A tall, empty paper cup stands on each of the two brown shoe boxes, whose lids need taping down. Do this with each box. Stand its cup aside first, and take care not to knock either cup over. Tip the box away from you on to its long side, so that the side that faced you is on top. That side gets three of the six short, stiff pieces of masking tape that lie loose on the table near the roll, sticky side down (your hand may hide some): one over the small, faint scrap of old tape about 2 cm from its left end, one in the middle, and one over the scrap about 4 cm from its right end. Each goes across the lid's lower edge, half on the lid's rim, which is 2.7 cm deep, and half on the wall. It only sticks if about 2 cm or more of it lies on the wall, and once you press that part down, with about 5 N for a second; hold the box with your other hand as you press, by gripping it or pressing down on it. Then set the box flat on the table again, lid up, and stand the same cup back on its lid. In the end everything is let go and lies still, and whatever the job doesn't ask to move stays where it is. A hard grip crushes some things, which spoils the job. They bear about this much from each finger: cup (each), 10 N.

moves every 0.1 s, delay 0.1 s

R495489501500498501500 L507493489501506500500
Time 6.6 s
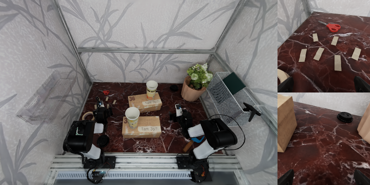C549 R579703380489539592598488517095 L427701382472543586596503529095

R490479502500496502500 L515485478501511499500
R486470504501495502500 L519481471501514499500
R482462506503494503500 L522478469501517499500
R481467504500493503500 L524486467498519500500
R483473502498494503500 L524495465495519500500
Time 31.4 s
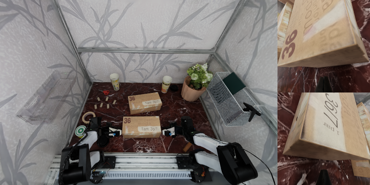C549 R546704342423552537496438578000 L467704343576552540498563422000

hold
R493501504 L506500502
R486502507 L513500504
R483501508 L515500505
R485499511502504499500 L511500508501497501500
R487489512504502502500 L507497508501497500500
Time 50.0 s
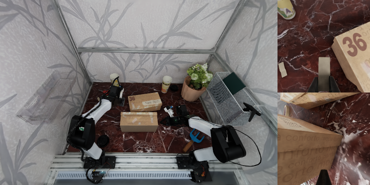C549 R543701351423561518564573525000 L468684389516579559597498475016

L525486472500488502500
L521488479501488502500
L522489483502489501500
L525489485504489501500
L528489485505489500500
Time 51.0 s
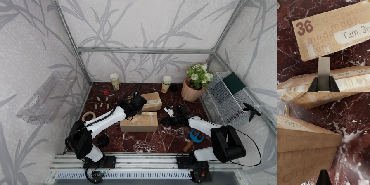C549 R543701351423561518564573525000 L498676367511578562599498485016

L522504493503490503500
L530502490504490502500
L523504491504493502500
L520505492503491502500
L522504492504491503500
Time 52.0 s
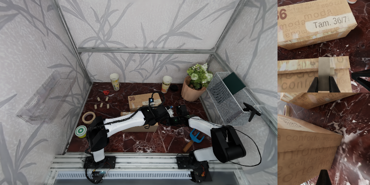C549 R543701351423561518564573525000 L521676355506576564600497494016

L509511498504495504500
L507509500504496504500
L503510503503496504500
L500511506503496503500
L498514506503497504500
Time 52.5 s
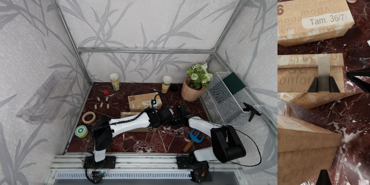C549 R543701351423561518564573525000 L525678352504576565600497497016

L498517506503497504500
L498519506503497504500
L497519505503498505500
L497517505503498505500
L498514505503498505500
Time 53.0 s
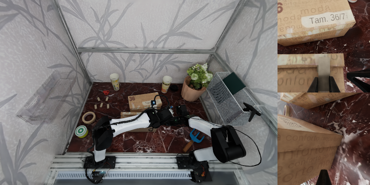C549 R543701351423561518564573525000 L525679352504576565600497498016

L498513505503498505500
L498513505503498505500
L498513505503498504500
L498511504502498504500
L498507502502499503500
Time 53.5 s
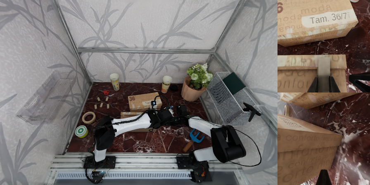C549 R543701351423561518564573525000 L525682353501575566600499499016

hold
hold
hold
hold
hold
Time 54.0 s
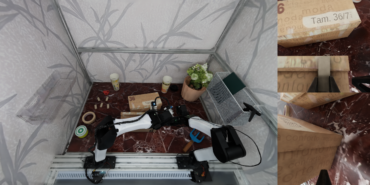C549 R543701351423561518564573525000 L524683354499573568600501500016

L500501498
L500503496
L501505497
L501506498
L501505500
L501506500
L501506500
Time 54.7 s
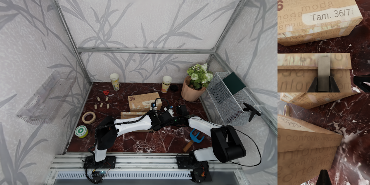C549 R543701351423561518564573525000 L524685353499574568600502500016

L501506500
L501504500
L501503500
L501503500
L501504500
L501503500
L501503500
L501503499
L500503499
L500503499
L500503499
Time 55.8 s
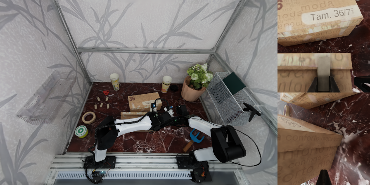C549 R543701351423561518564573525000 L524686353499573568600501500016

L500503499498500500514
L500503499498500500513
L500503499498500500508
L500503498
L500503498
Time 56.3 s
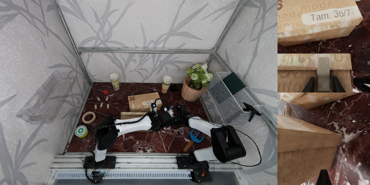C549 R543701351423561518564573525000 L525686353500573569600500500028

L500503498
L503489503503499497511
L506474508507499494511
L507470510508498493507
L506470509508498493500
L505472508508498494500
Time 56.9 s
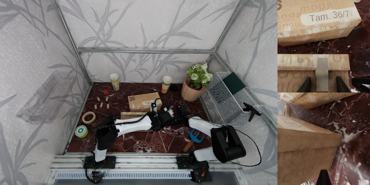C549 R543701351423561518564573525000 L525685354501572569600499500039

L503475507507498495500
L501476508507498496500
L501476508507498496500
L501476507507498496500
L488473512506498496500
